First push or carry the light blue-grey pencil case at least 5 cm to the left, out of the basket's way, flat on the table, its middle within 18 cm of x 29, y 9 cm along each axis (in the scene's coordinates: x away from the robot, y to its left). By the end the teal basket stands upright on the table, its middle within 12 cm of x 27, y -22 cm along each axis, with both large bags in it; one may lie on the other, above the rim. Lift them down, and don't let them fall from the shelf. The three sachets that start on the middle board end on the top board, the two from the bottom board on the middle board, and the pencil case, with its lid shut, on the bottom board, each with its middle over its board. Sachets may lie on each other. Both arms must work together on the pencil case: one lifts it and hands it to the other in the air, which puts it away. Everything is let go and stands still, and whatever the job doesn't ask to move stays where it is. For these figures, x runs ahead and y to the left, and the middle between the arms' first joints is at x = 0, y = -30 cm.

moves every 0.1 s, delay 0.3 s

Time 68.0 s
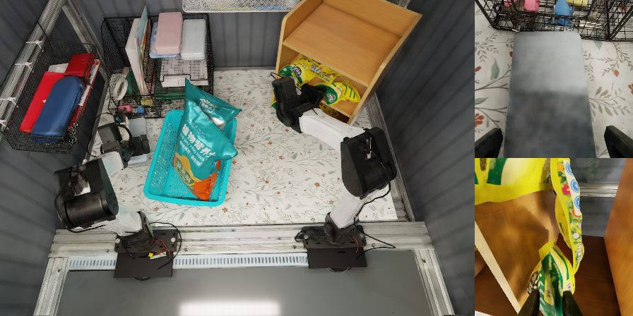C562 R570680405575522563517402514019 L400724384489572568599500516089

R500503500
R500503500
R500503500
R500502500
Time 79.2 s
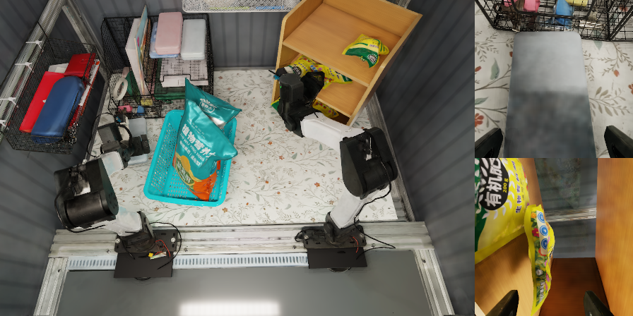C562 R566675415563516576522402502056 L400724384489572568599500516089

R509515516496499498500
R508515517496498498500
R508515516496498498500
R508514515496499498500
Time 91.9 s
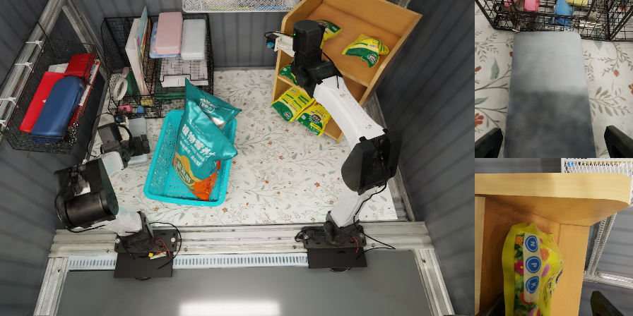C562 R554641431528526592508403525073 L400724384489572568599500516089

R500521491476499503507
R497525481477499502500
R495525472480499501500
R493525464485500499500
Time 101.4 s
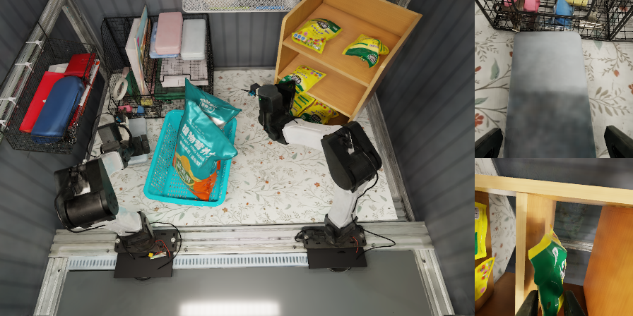C562 R544681410547514587498402517021 L400724384489572568599500516089

R489435450511493509490
R500420467511499510490
R508413478511502510490
R512408488510505509490
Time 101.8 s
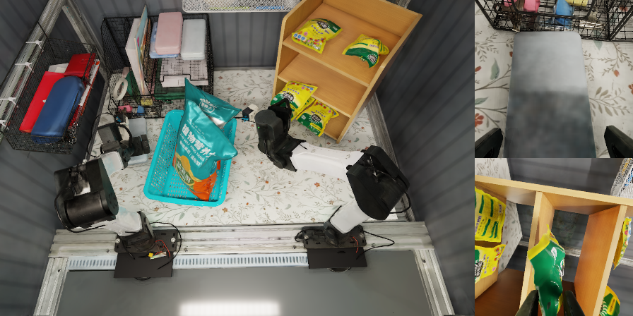C562 R537676391535514593493402517021 L400724384489572568599500516089

R514407490509506508490
R515409489508506507490
R515411488508505506490
R510436490507503506490
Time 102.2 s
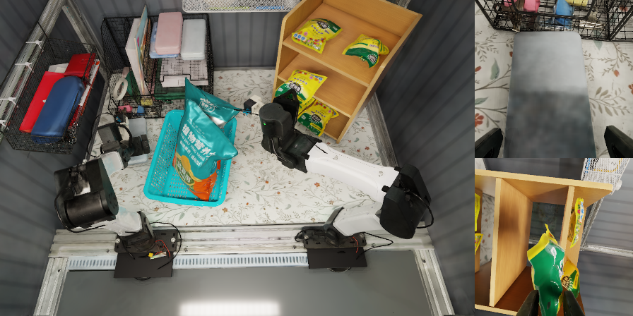C562 R539654384537510592495401512021 L400724384489572568599500516089

R506460493506501506490
R501480496505499505490
R498484498505498506490
R497481499507498508490
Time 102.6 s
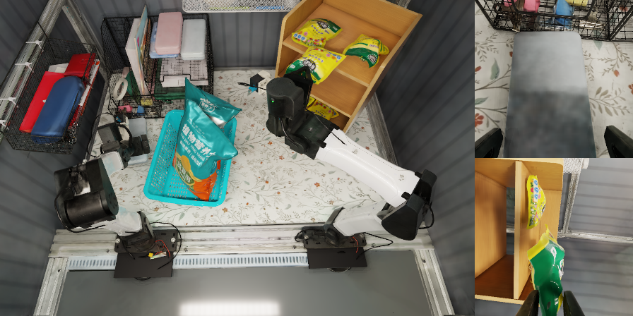C562 R544632381544507590496401510021 L400724384489572568599500516089

R497480499508498509490
R497480500508498510490
R498481500508498510490
R499484500507499509490
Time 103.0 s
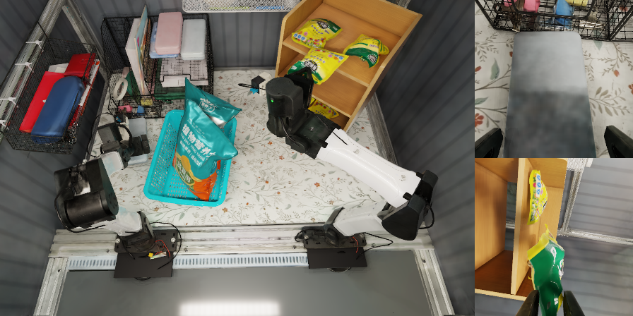C562 R543633381544507590492401512021 L400724384489572568599500516089

R499488500505499507490
R499493500503499505490
R499496501502499503490
R499500501
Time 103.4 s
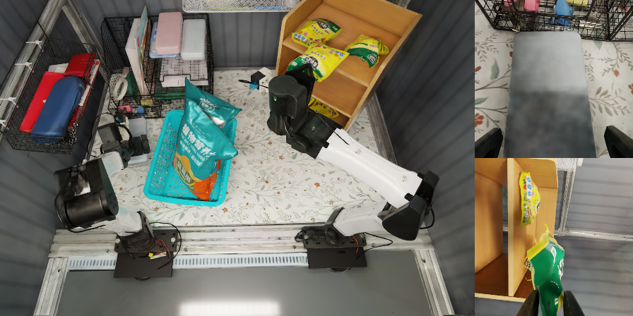C562 R543629381543506590498400508020 L400724384489572568599500516089

R499502501
R499503500
R500503500
R500503500
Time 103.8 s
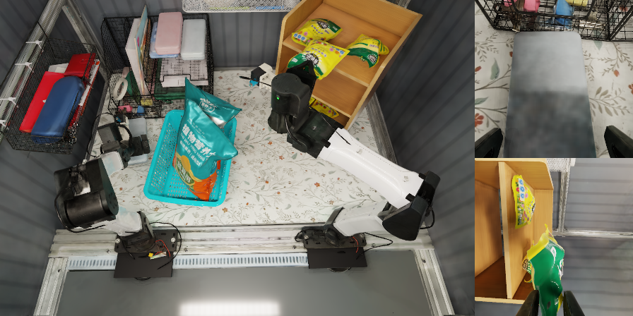C562 R543627381542505591501400505020 L400724384489572568599500516089

R500503500
R500503500
R500504500
R500504500
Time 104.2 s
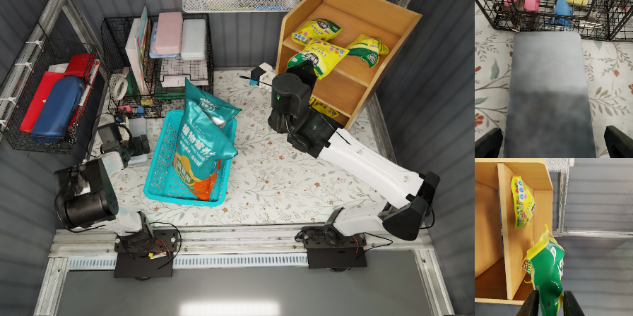C562 R543627381542505591502400504020 L400724384489572568599500516089

R509503513
R518502526498500500490
R530501542
R536501552498500500490
R532502556497498501490
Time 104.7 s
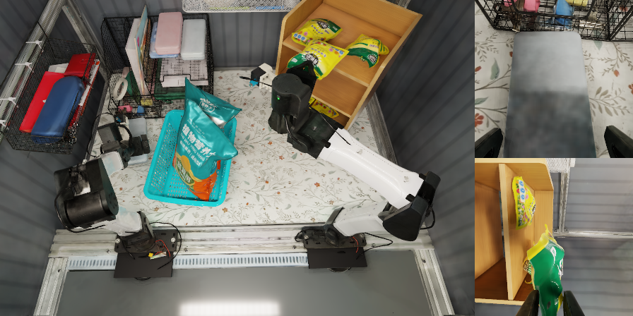C562 R544628382542505591502400505020 L400724384489572568599500516089

R525504556496495501490
R521508554495494502490
R522511551495494503490
R521513547495495503490
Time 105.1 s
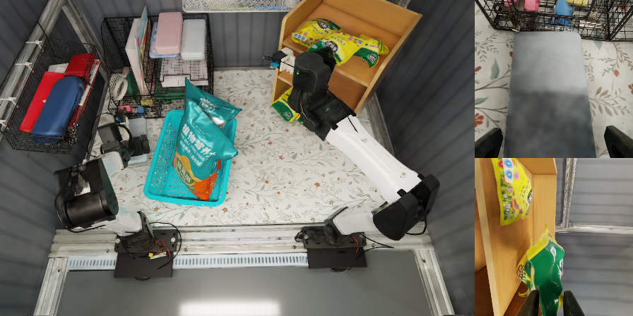C562 R559629396547508588503400507020 L400724384489572568599500516089

R520513544495495504490
R514517533495496503490
R509524525494497503490
R504531516493498503490
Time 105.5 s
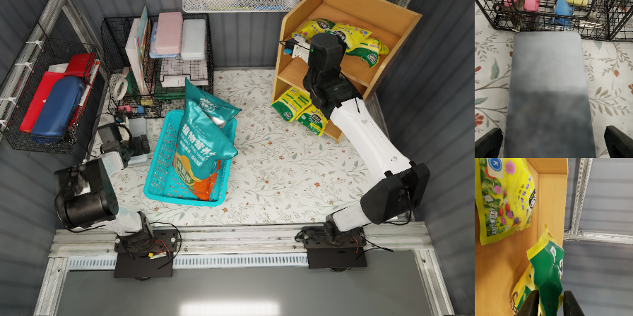C562 R568633412543515589506401513020 L400724384489572568599500516089

R504538514491500503490
R504538513491501502540
R504537512491502501540
R504535510491502499537
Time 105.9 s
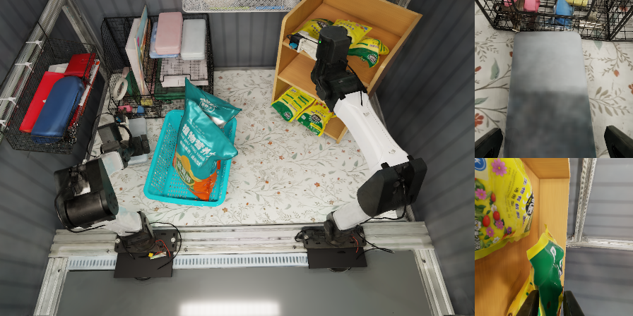C562 R570634416539516591509401514020 L400724384489572568599500516089

R503527508492501499512
R504523507493501499506
R504522507494501499500
R503520506494501498500
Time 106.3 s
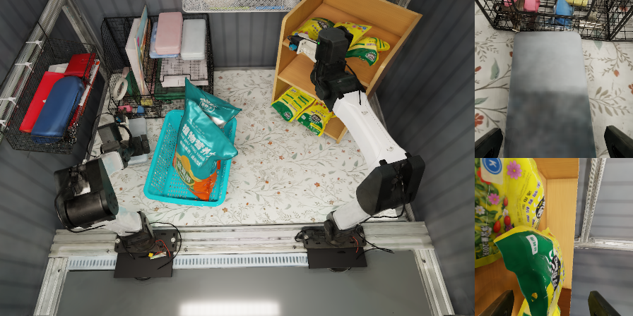C562 R570638417540519590511402516070 L400724384489572568599500516089

R501515504495500499500
R500507502
hold
hold
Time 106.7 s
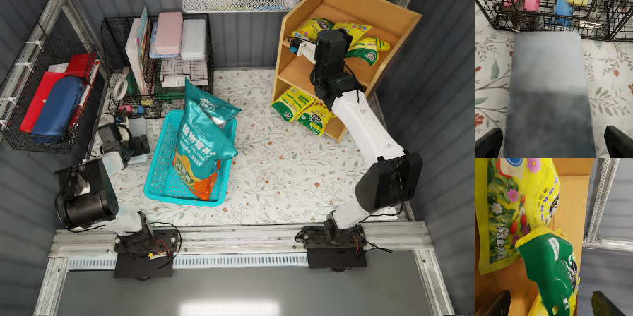C562 R571642418541522588510403520070 L400724384489572568599500516089

hold
R496500491
R492500482
R488500474
R486501467
R487505469
R490508471
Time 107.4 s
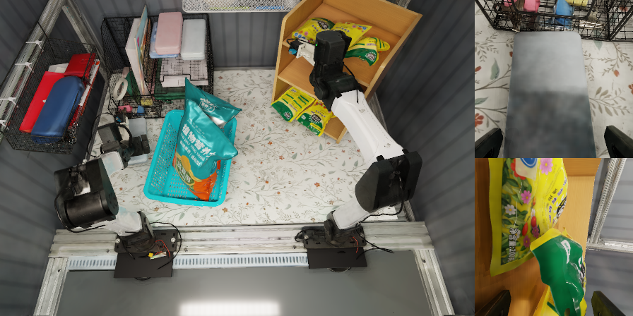C562 R571643417541523588510403521070 L400724384489572568599500516089

R488512467
R483516462
R479529471
R480538481503503500500
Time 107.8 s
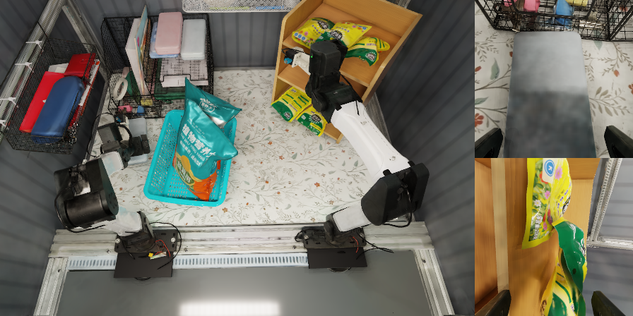C562 R567644409540524589511403521069 L400724384489572568599500516089

R482549494504505501495
R480550501506505502495
R477549507508504503494
R476550508509504504500
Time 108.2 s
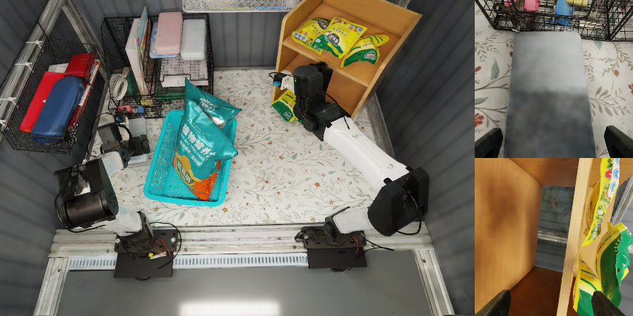C562 R559662400539529587506404529068 L400724384489572568599500516089

R476548508510504504495
R475546508511504505500
R475546508511504505495
R474546508510504506500
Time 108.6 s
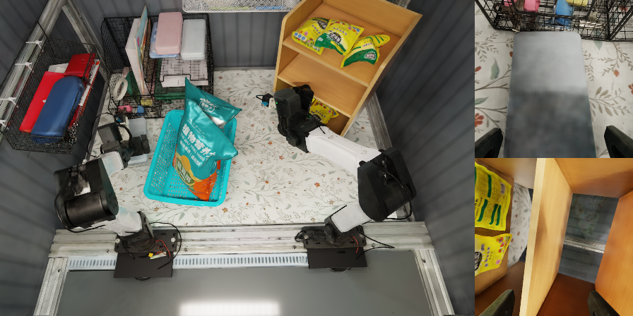C562 R552685402541530586505405531061 L400724384489572568599500516089

R475546507510504506495
R475547506510504506500
R479539506510503505500
R483530506510503505500
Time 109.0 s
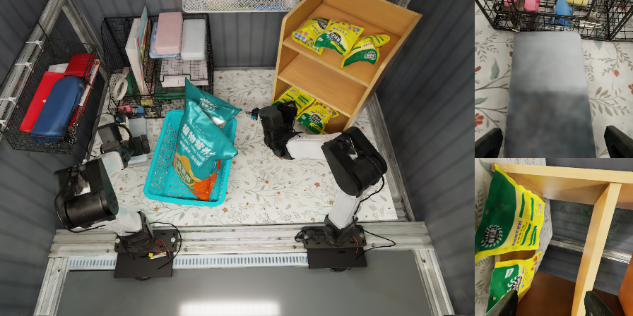C562 R545704405542530586505405531056 L400724384489572568599500516089

R489517507510503505500
R493510509511503506500
R494499507510502505500
R495493505508502504500
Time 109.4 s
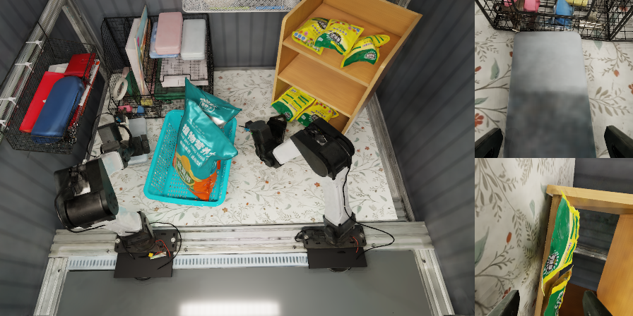C562 R541724406543530585505405531054 L400724384489572568599500516089

R496493502505502502500
R496493501504502501500
R497493501504502501500
R497494501504502501500
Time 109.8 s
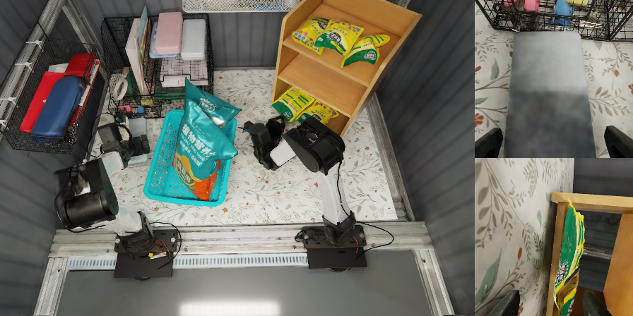C562 R540726407542527586509404526054 L400724384489572568599500516089

R497495500504501501500
R497496500
R498497500
R499498500
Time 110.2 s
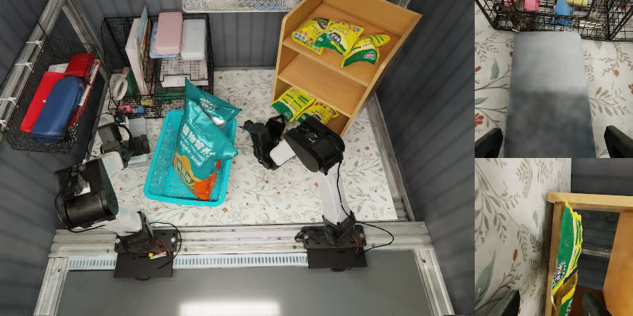C562 R540725408544526586510403524054 L400724384489572568599500516089

hold
hold
hold
hold
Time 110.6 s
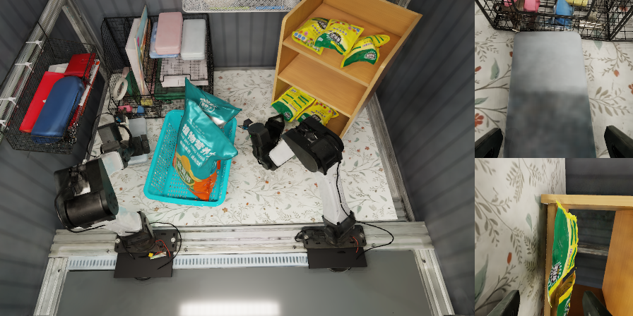C562 R539724408544524587512403521054 L400724384489572568599500516089

R501505502498500499500
R503509505
R504510508
R506510511498500499500
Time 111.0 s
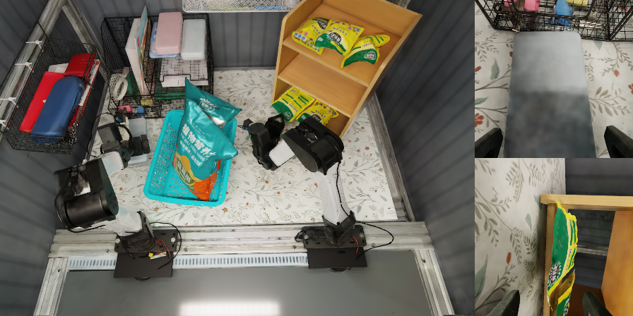C562 R539724408544524587511403521054 L400724384489572568599500516089

R507506513
R509506514
R510507513497499499500
R509507513497499499500
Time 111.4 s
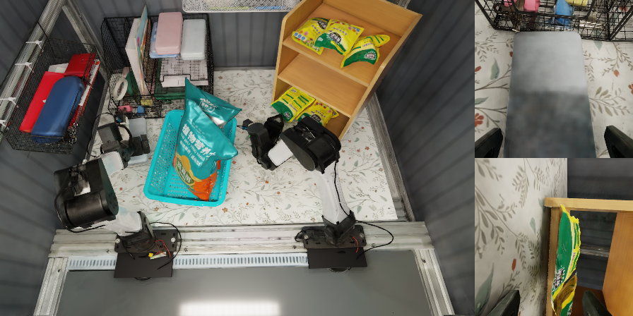C562 R539726409544524587510403521053 L400724384489572568599500516089

R508507513497499499500
R508507513497499499500
R509507513497498499500
R509507513497498499500
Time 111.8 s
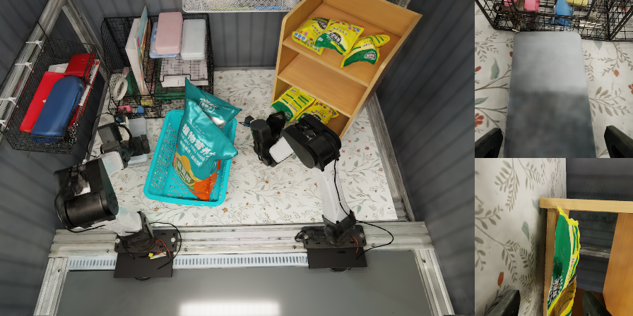C562 R541726413545523586510403521053 L400724384489572568599500516089

R509507513497498499500
R508507513497499499500
R508506513497499499500
R508505513497499499500
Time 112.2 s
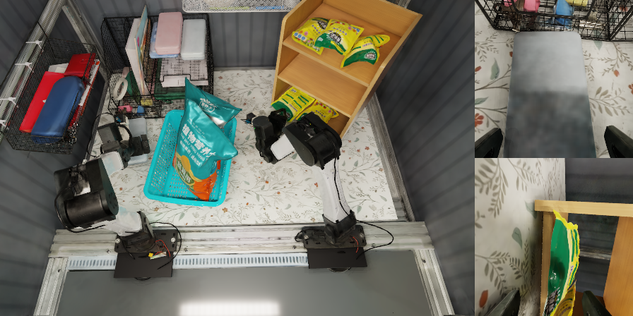C562 R543726417544523587510403521053 L400724384489572568599500516089

R509503512497498499500
R508501512497498500500
R506501509497498500500
R504501507
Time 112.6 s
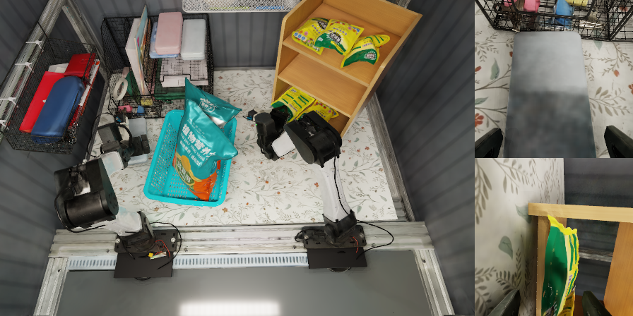C562 R544725420545523586510403521053 L400724384489572568599500516089

R502501504
R502501504
R503501504
R503500503
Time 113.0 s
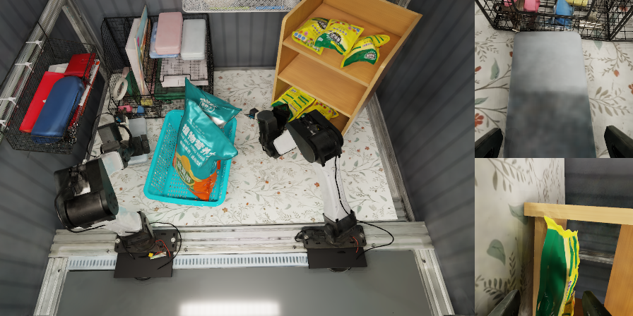C562 R545726422544524586510403522053 L400724384489572568599500516089

R502500501
hold
hold
hold
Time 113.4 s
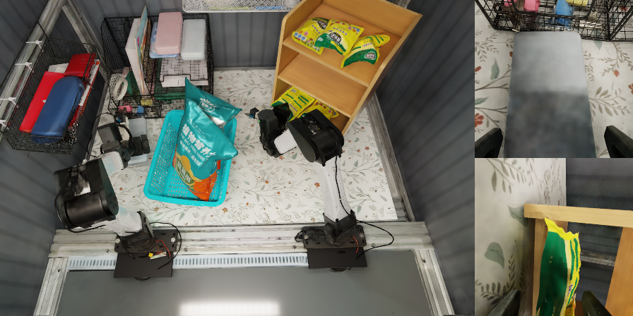C562 R546726423543525587510403523053 L400724384489572568599500516089

R501498501499500499494
R503497503499500499494
R502496503500501500488
R501494503501501500488
R500493502502501501488
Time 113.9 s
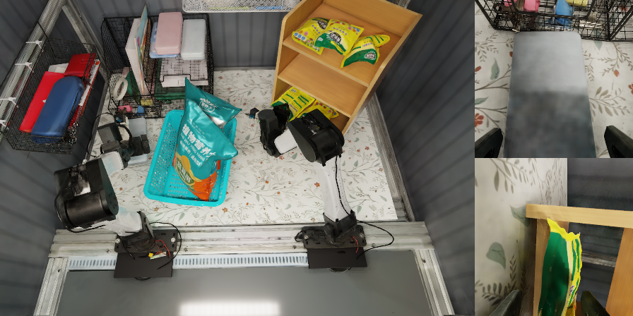C562 R546726423543526586509403524049 L400724384489572568599500516089

R500493501502501501488
R500493501503501501488
R500493501502500501488
R499495500501500501488
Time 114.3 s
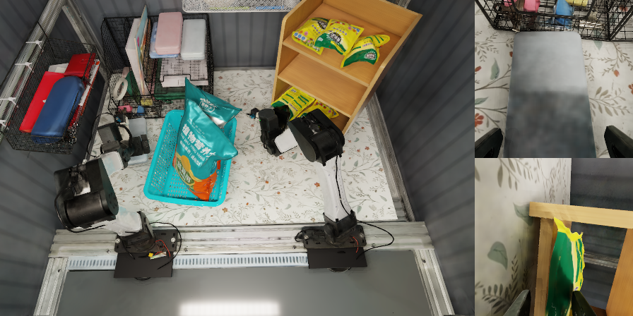C562 R547727423543527586509404526033 L400724384489572568599500516089

R500498500500500500488
R500501499500500500490
R500502499499500500491
R500503498499500500492
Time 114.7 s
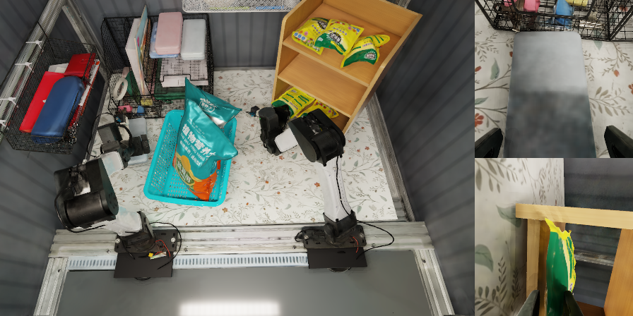C562 R546724424544525586510403523018 L400724384489572568599500516089

R500503499499500500492
R500503499499500500495
R500503499499500500504
R500503499
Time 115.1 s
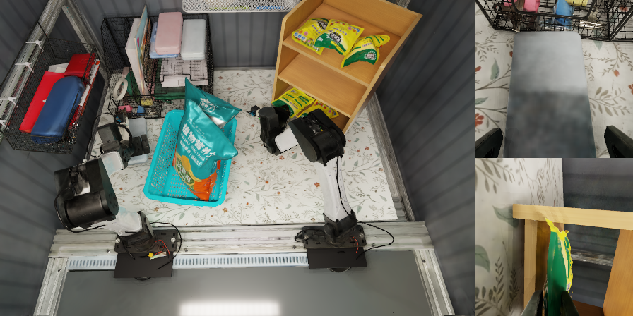C562 R546724424544525586510403523014 L400724384489572568599500516089

R500503499
R500503499
R500503499
R500502499
R500503499
R500503499
R500502499
R500503499
R497492494503500498490
R494480489506500496490
R493470484509500495490
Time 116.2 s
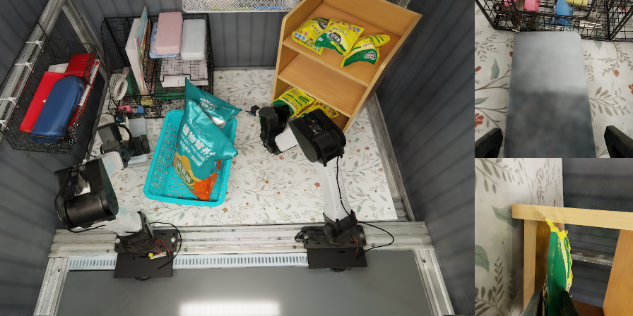C562 R546724424544525586510403523014 L400724384489572568599500516089

R490460480512500494490
R488455471513499496490
R489450464515498499490
R491447452515497502490
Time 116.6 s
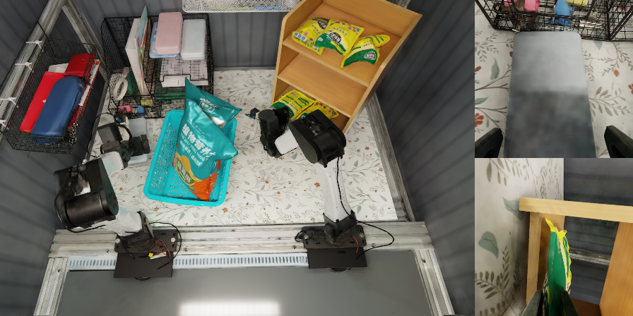C562 R545724419543524587504403524013 L400724384489572568599500516089

R493444446516498504490
R495441444517499506490
R495441444517499508490
R498431454516499508490
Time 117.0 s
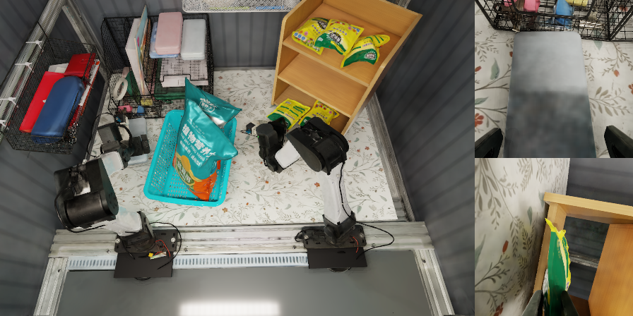C562 R540721403534523591495404526013 L400724384489572568599500516089

R500421464516500509490
R505410482515502509490
R508409492513502506490
R510415497509502502490
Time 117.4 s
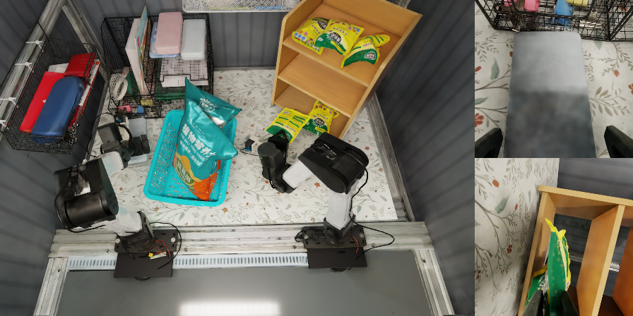C562 R538709386527518595495402520013 L400724384489572568599500516089

R508416500507501500490
R504436502506501501490
R503457502506501501490
R502477503504502501490
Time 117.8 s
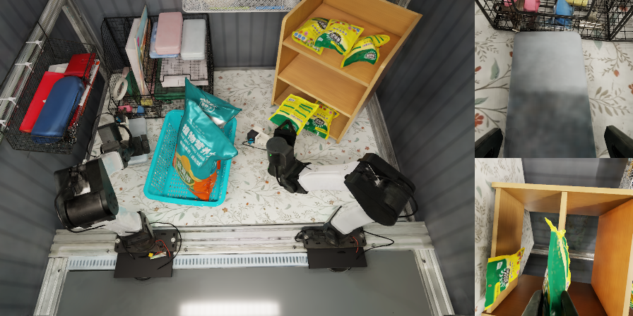C562 R540688383526513596499401513013 L400724384489572568599500516089

R501481503505502501490
R501477504507502504490
R500474504508502505490
R500474504509502506490
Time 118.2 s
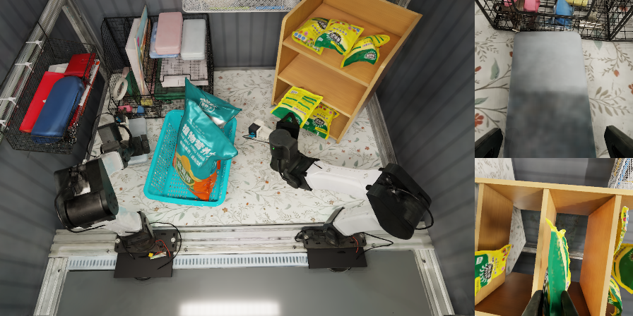C562 R541681382526514596495401515013 L400724384489572568599500516089

R500476503509502507490
R501480502508502507490
R501486501506501506490
R501490501504501505490
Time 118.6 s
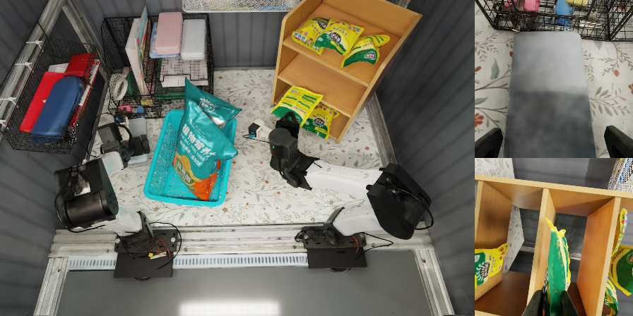C562 R540679383526511596495401513013 L400724384489572568599500516089

R500494500503500503490
R500496500
hold
hold
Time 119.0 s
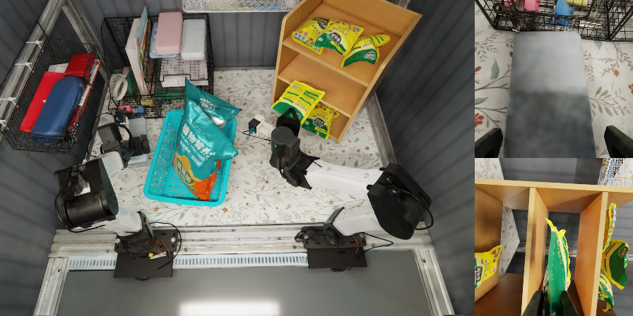C562 R541675383527508596499400509013 L400724384489572568599500516089

hold
hold
hold
hold
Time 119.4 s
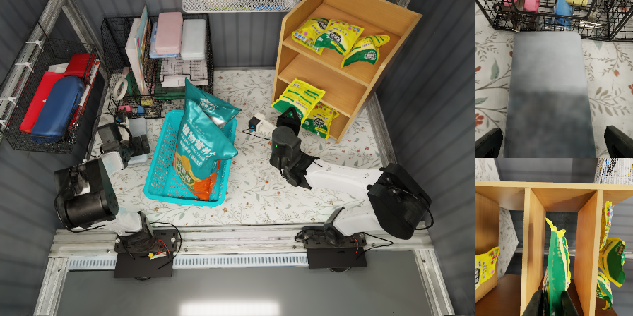C562 R541674383527507596500400507013 L400724384489572568599500516089

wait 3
R500502500
R500503500
R500503500
R500503499
R500503499
R505502516
R510502533
R515501554498500500490
R511499567
R506495570500496502490
R504497567499494502490
R503499564498494502490
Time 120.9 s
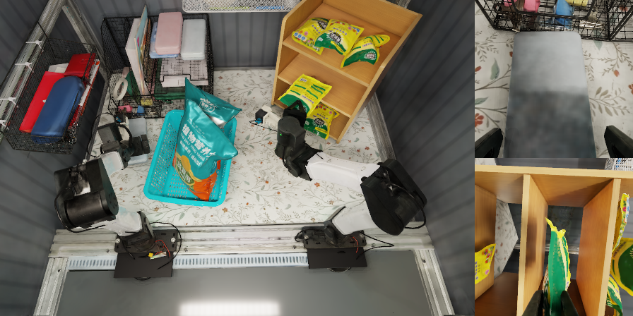C562 R548676394531509595499400510013 L400724384489572568599500516089

R503500563498494502490
R502505554497495502490
R501511545496495502490
R498519530494496503490
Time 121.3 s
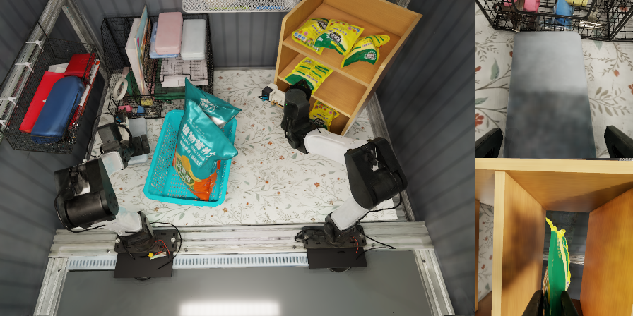C562 R553676415531512594501401512013 L400724384489572568599500516089

R496524521494497504490
R494518513496498504540
R494511509498499504540
R496503507501499503531
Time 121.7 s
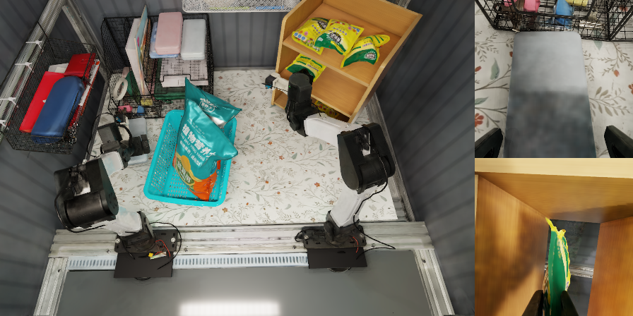C562 R556680427528518594501402518013 L400724384489572568599500516089

R497504506500500503505
R497506505
R497507505
R497507505
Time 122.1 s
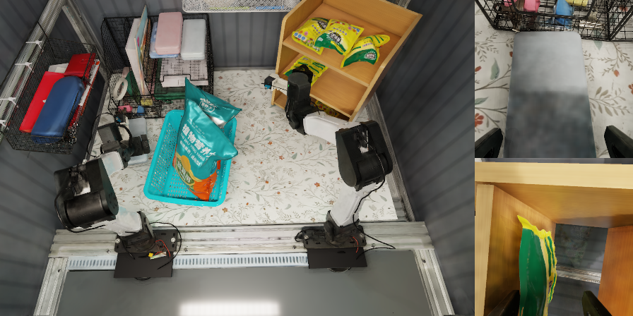C562 R555681428527519594502402519055 L400724384489572568599500516089

R498508503
R499506501
R499503500
R499502500
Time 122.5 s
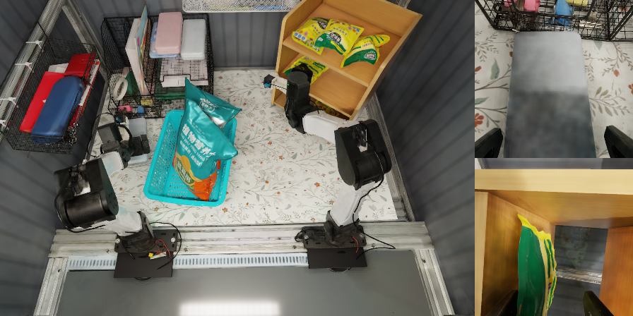C562 R554682430527519594504402519055 L400724384489572568599500516089

R500502500
R500502500
R500502500
R500502500
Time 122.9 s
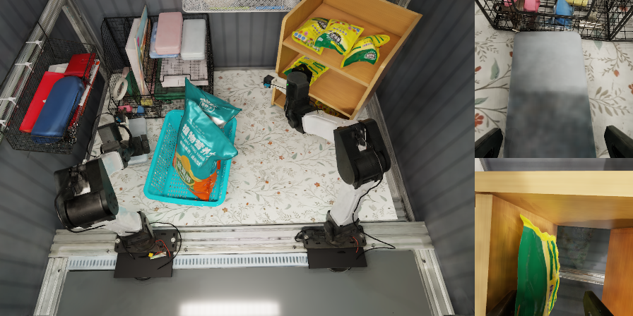C562 R554682430527519594504402519055 L400724384489572568599500516089

R500502499
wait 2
R500499499492500502511
R499497498484500504511
R497500487483500504506
R496503474486500503500
R495507462491500501500
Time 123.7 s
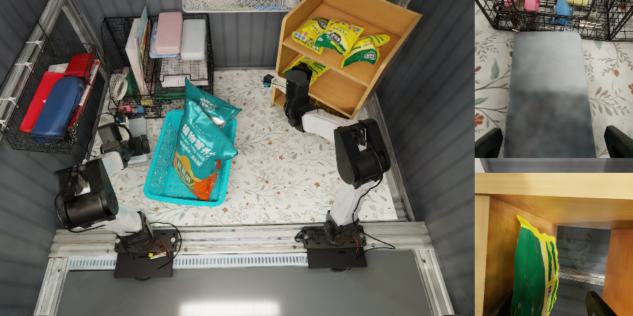C562 R554681431527524593505403523066 L400724384489572568599500516089

R493503458497500501500
R490505453502500499500
R491506452505501498500
R496510451509504498500
